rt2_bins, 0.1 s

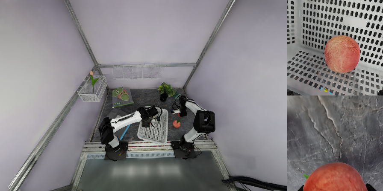R 291 -360 67, 1 -18 -98, 100 0 1, 65. L 194 24 149, 27 -11 -96, -96 7 -28, 90. Camera -115 66 884, 64 -2 -77, -2 -100 0

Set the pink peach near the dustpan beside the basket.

0 128 128 126 128 128 128 108 128 128 128 128 128 128 0
